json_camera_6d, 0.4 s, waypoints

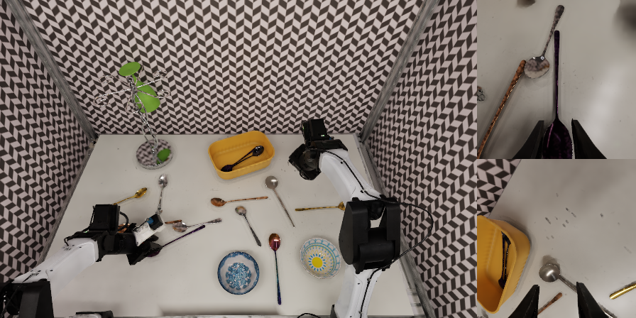R 205 24 950, -8 18 98, 70 71 -7, 39. L -254 261 870, 56 23 79, 50 67 -55, 29. Camera 889, 0 -62 -78
{"right": {"position": [0.205, 0.024, 0.950], "rotation": [0.713, -0.677, 0.183, 0.696, 0.714, -0.071], "gripper": 0.039}, "left": {"position": [-0.254, 0.261, 0.870], "rotation": [0.661, -0.704, -0.260, 0.497, 0.670, -0.550], "gripper": 0.029}}

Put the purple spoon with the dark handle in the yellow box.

{"right": {"position": [0.205, 0.024, 0.949], "rotation": [0.713, -0.677, 0.184, 0.696, 0.714, -0.070], "gripper": 0.040}, "left": {"position": [-0.227, 0.266, 0.908], "rotation": [0.667, -0.699, -0.258, 0.497, 0.675, -0.545], "gripper": 0.029}}
